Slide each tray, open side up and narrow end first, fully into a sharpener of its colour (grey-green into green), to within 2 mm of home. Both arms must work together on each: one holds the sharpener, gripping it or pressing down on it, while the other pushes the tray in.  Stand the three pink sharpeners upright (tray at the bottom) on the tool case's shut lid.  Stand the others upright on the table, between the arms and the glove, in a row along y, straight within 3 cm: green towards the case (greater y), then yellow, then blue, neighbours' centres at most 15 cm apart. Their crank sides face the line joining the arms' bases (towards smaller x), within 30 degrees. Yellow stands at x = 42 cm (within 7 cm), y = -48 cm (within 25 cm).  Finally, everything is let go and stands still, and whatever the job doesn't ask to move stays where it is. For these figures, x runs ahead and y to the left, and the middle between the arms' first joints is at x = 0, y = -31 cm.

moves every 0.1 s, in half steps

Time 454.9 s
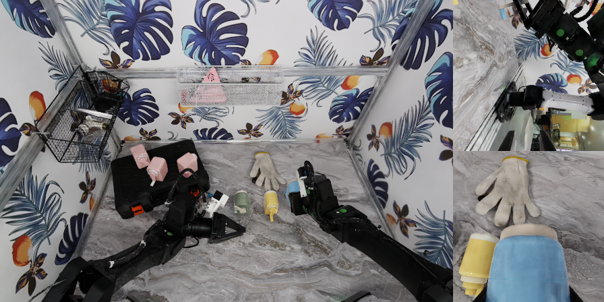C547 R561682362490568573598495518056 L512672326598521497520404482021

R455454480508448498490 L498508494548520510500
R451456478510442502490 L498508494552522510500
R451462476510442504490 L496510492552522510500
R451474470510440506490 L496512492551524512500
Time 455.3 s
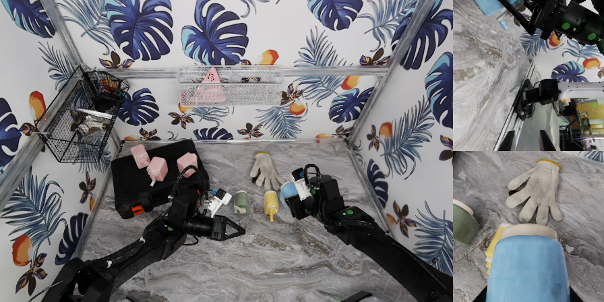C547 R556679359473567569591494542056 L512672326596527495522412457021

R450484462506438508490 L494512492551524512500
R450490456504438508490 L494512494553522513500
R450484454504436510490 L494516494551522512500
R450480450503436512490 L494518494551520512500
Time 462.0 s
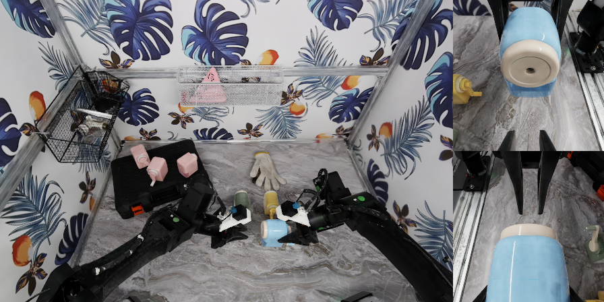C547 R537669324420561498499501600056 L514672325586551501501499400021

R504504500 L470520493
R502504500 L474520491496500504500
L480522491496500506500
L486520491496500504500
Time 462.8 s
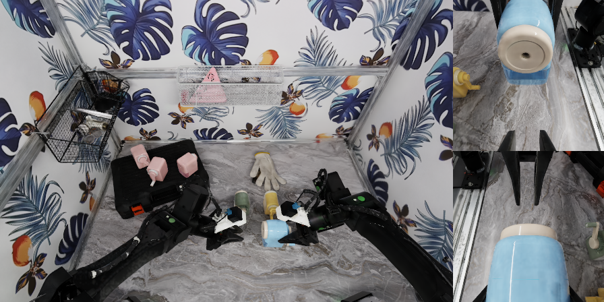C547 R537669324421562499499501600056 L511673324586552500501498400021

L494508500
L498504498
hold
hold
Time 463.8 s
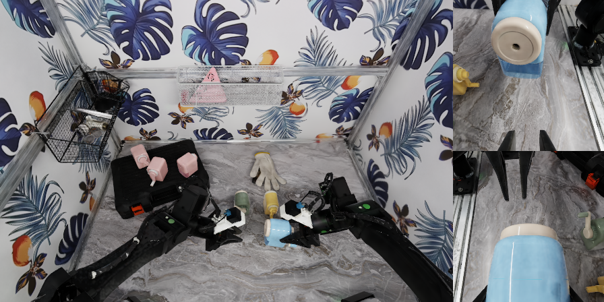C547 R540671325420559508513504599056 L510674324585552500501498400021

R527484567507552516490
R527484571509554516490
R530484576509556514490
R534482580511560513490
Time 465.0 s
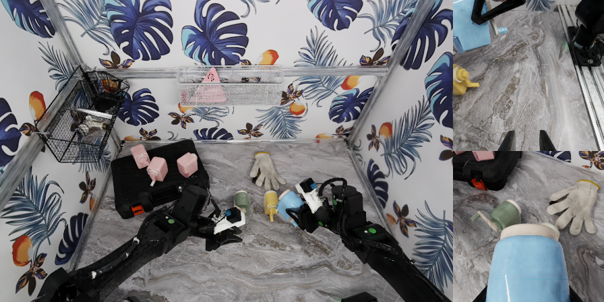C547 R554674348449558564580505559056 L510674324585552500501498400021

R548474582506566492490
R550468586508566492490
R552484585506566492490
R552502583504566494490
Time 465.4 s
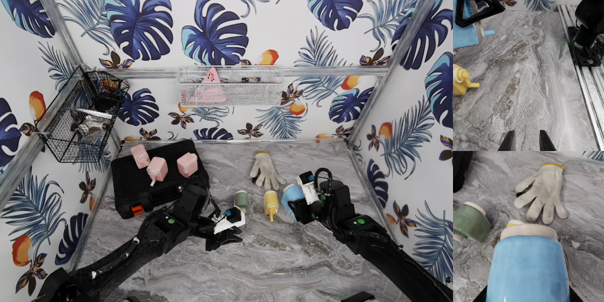C547 R559678355471565570593503535056 L510674324585552500501498400021

R548522574506560494490
R543530570508554496490
R537530566512548499490
R529542555512538499490
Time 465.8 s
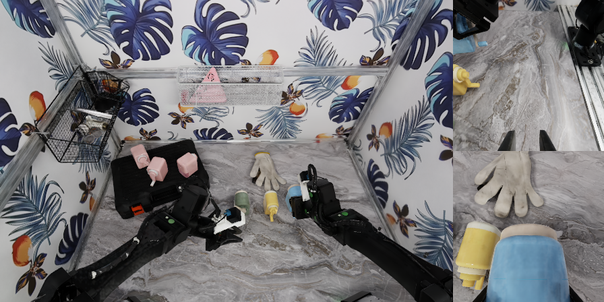C547 R563688361490571570599501514056 L510674324585552500501498400021

R524548545514530499490
R518540541516524499490
R514520541518518499490
R510506541520514501490
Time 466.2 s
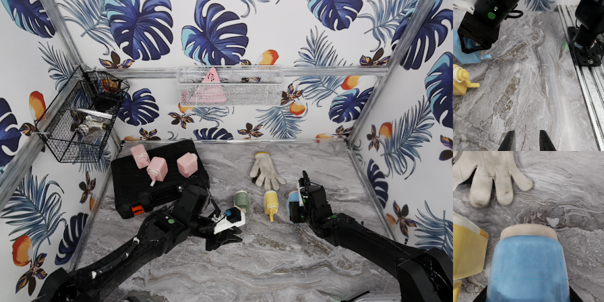C547 R565700362496573568600500506056 L510674324585552500501498400021

R508500538520512501490
R508502534520510501490
R509502530518510499490
R509498528516508499490
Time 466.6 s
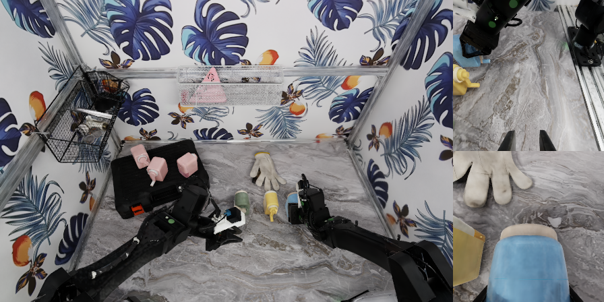C547 R565703363496572570600500505056 L510674324585552500501498400021

R509494528516508499490
R509494528516508499490
R509500526514508499490
R509500526514508497490
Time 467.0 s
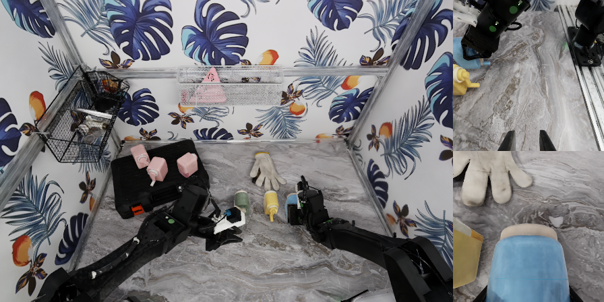C547 R565705364496571571600501505056 L510674324585552500501498400021

R509492526514508497490
R511492523512508497490
R511492519510508496490
R511492519510508496490
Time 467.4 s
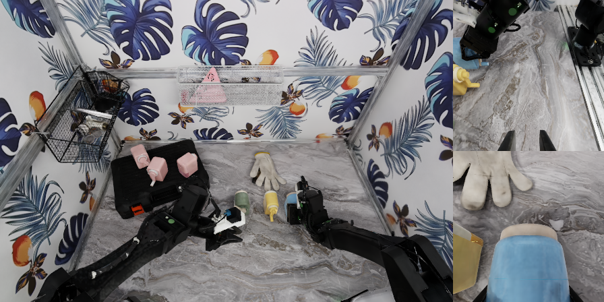C547 R565705365496570572600501504056 L510674324585552500501498400021

R511492519510508496490
R511492519510508496490
R509492514508506498490
R507492512506504498490
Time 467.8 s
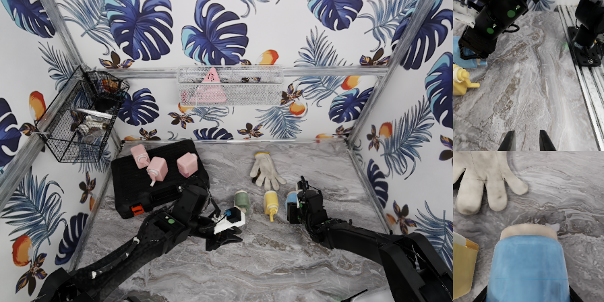C547 R566705366499568573600499502056 L510674324585552500501498400021

R504492508
R502494506
R502496504
R500496502
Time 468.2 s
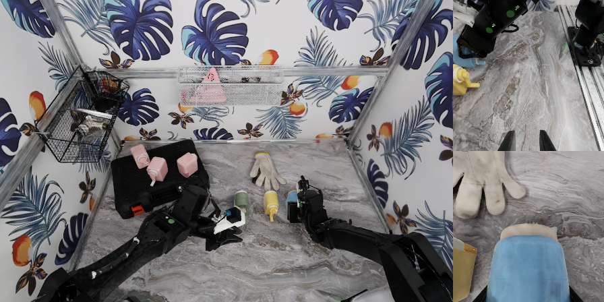C547 R566705367500567574600499501056 L510674324585552500501498400021

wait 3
R500502502
R500508502
R498510502
R498512500
R498508498
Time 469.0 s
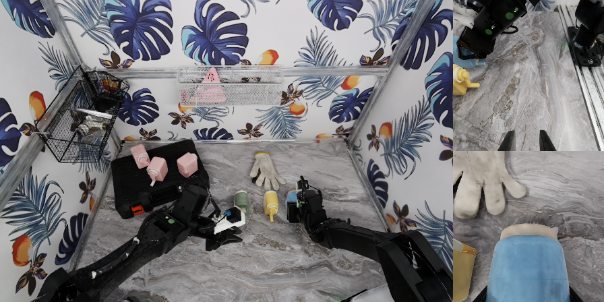C547 R566706367500567575600499501056 L510674324585552500501498400021

R498506498
R498508496
R500508496
R500508494
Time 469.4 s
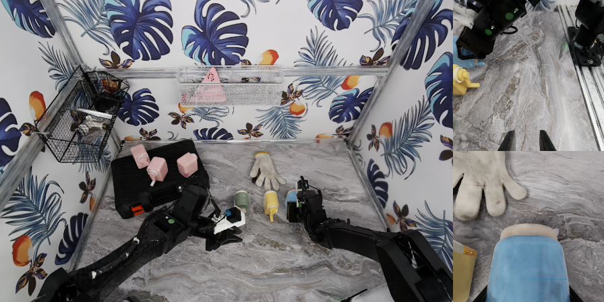C547 R566706367499566575600499501056 L510674324585552500501498400021

R500508494
R500506496
R500506496
R500506496
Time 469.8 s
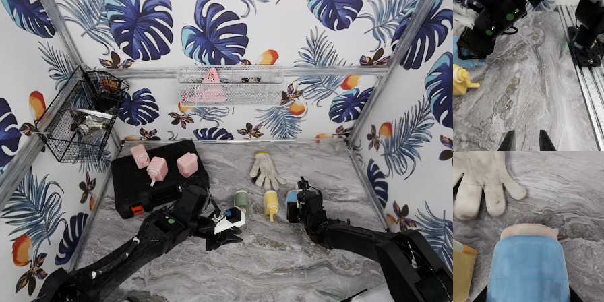C547 R566706367499566575600499501056 L510674324585552500501498400021

R500506496
R500506496
R500506496
R500506496
R500506496
R500506496
R500504496
R500502498 L477496521498490504500
R498498502 L454492540498480506500
L452490540498478506500
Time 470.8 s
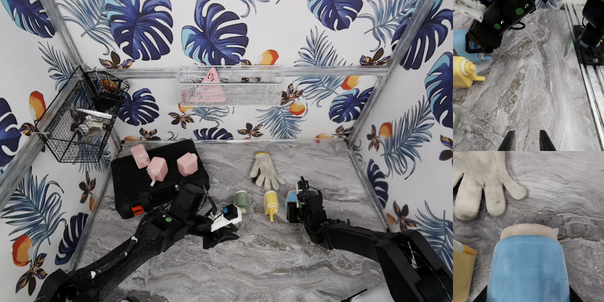C547 R566706367499566575600499501056 L507675327584554504507496400021

R498498502498500500509 L446484545498476508500
R498496502 L444478547498476508500
R498496504 L435478555498472510500
R500496504498500500514 L431478557500472510500
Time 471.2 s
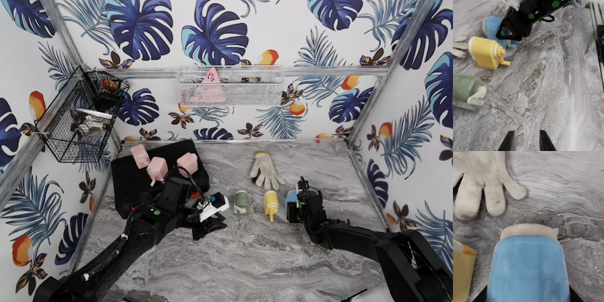C547 R566706367499566575600499501056 L499673334581556514520495402021

R500494504 L431480553498472510500
R498492506500500500494 L431480553498472510500
R496486508502500502493 L431480553498472510500
R498486510 L431482555495470512500
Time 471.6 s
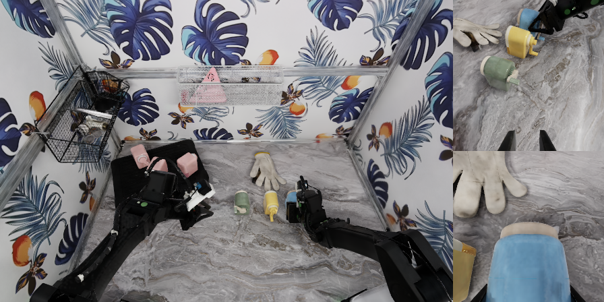C547 R566706367500567574600499502059 L488671343576560527536495407021

R500488506 L431486555495472512500
R498490504502500500521 L431490557493470512500
R500492502502500500521 L429494557491470512500
R500492502502500500511 L431494555491470512500
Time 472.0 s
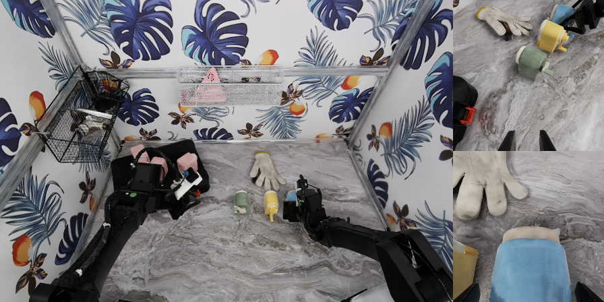C547 R565706368499567574600499502082 L475668353566564539553497415021

R502490502 L429492557491468512500
R500490502 L427492559491468512500
R500488502 L427494557490468510500
R501470488 L425494558490466510500
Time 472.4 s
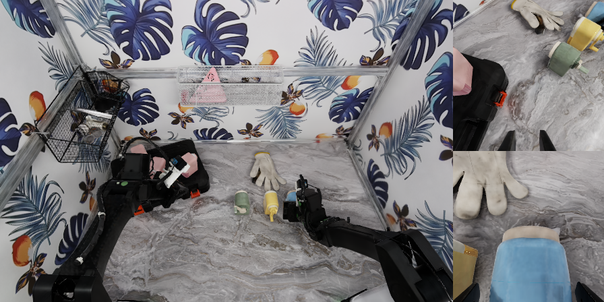C547 R566705367499568574600499502082 L465666362556568548566499425021

R501452474 L425494556490466510500
R502438466 L427492557492466510500
R479436471 L450496538492476506500
R459444478494502498500 L471500521494486504500
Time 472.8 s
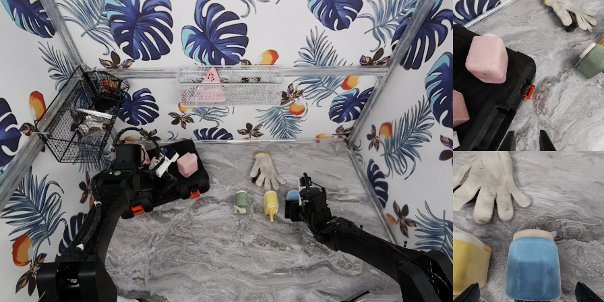C547 R563695364497565576600500504082 L455665370546571554576501435021

R463464486492504498500 L488504507494492502500
R460478498490506498500 L492502506494494500500
R458496508488510495500 L494502506496496500500
R445500515486508495500 L494500506
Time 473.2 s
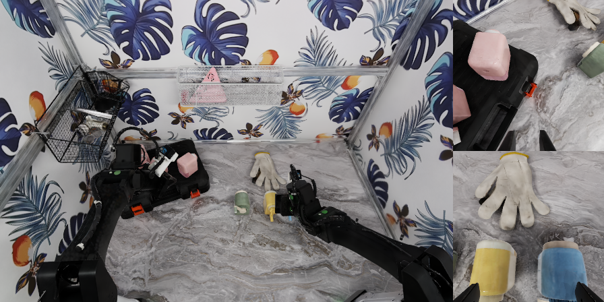C547 R553689366496567574600501505082 L455665370544572553577500436021

R461504512490508496500 L494500506
R474502509492508498500 L496500504
R480504507494508496500
R473502511494506496500
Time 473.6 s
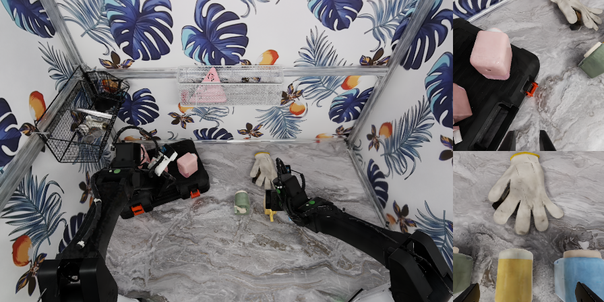C547 R547688368497570572600501504082 L454665370544572553577500437021

R476504509494506496500
R484504507496506496500
R488506503496506496500
R490506504496506496500
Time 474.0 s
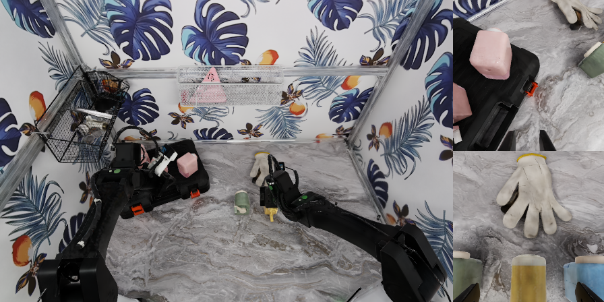C547 R543687370497571570600500504082 L454665370544573553577499437021

R490506504496506496500
R490504506496504498500
R490506504498504496500
R494506502
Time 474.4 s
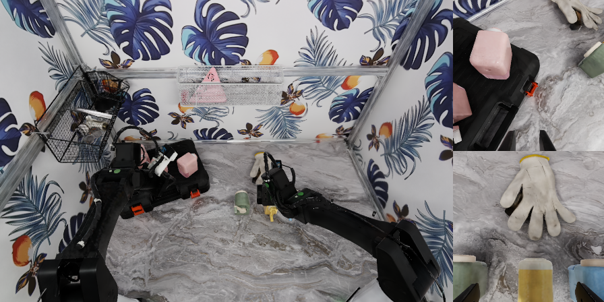C547 R541686371498572570600501503082 L454665370544573553577499437021

R498508498
R502510498
R504508500
R504508500
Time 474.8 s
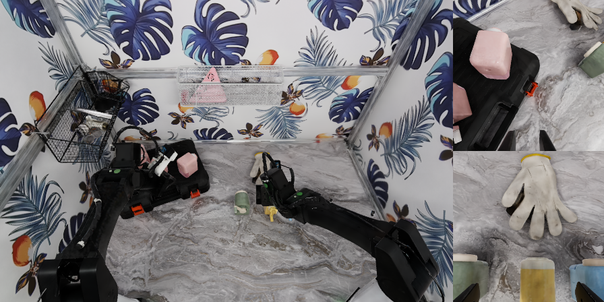C547 R540687371498572570600500503082 L454665370544573553577499437021

R504508500
R502506500
R502504498
hold
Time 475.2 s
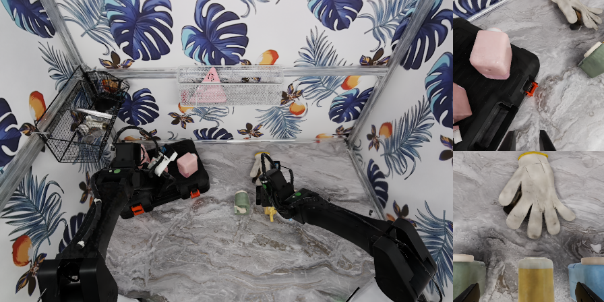C547 R540687371500572569600499502082 L454665370544573553577499437021

hold
hold
hold
hold
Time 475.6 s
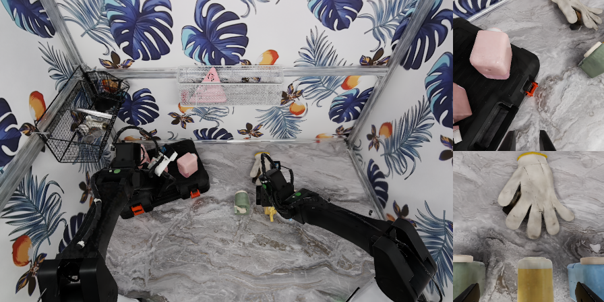C547 R540687371500572570600498501082 L454665370544573553577499437021

hold
hold
hold
hold
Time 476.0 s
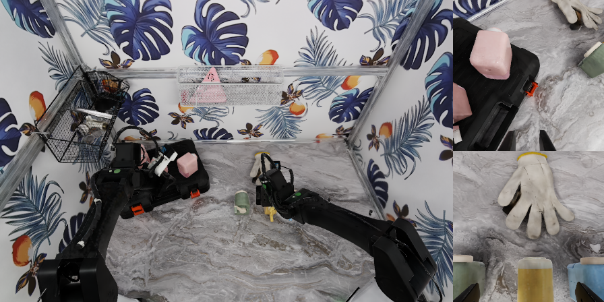C547 R540687371500572570600498501082 L454665370544573553577499437021

hold
hold
hold
hold
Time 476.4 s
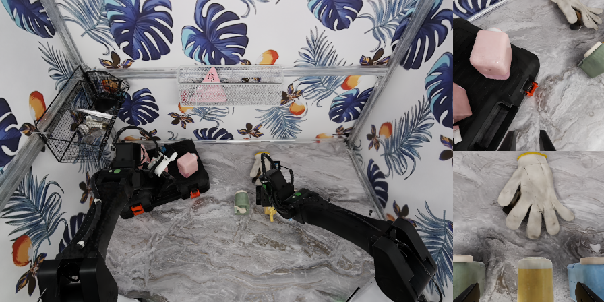C547 R540687371500572570600498501082 L454665370544573553577499437021

done
